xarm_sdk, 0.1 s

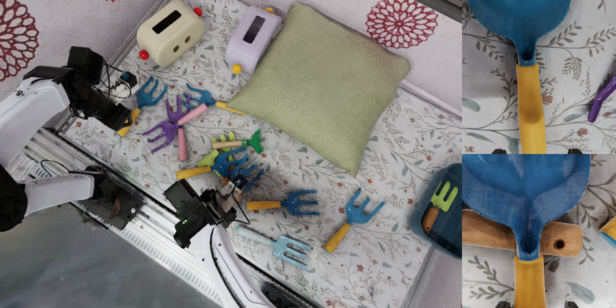R 148 12 38, 29 -7 -96, -18 -98 2, 36. L 201 389 64, 9 -6 -99, -4 -100 5, 40. Camera 159 -10 756, 17 11 -98, 53 -85 0
right.set_servo_cartesian([147.6, 11.7, 37.8, 179.0, -17.1, -10.1])
right.set_gripper_position(348)
left.set_servo_cartesian([200.5, 388.6, 64.3, 176.9, -5.5, -1.8])
left.set_gripper_position(394)

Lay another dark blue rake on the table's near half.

right.set_servo_cartesian([155.1, 14.7, 24.8, 179.3, -18.0, -9.2])
right.set_gripper_position(0)
left.set_servo_cartesian([215.4, 396.3, 124.7, 179.3, -9.9, -1.6])
left.set_gripper_position(396)
